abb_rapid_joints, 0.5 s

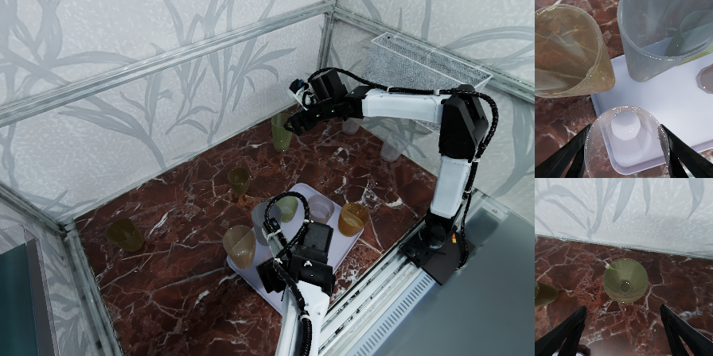R joints 10 109 87 -19 0 -1, 529 -214 177, 73 14 -67, 18 -98 0, 94. L joints -55 70 45 -43 -24 -42, 204 129 111, 52 -3 -86, -14 -99 -5, 83. Camera 46 284 759, 47 -37 -80, -61 -79 0
T_ROB_R: MoveAbsJ [9.9,109.2,87.0,-19.2,-0.5,-0.7], vmax, fine, tool0;
T_ROB_R: g_MoveTo 94.0;
T_ROB_L: MoveAbsJ [-55.2,70.5,44.8,-43.1,-24.2,-42.2], vmax, fine, tool0;
T_ROB_L: g_MoveTo 82.6;

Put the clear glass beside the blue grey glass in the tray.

T_ROB_R: MoveAbsJ [9.9,109.4,87.0,-18.9,-0.3,-0.7], vmax, fine, tool0;
T_ROB_R: g_MoveTo 95.0;
T_ROB_L: MoveAbsJ [-52.9,70.7,41.9,-33.3,-23.0,-37.6], vmax, fine, tool0;
T_ROB_L: g_MoveTo 77.8;
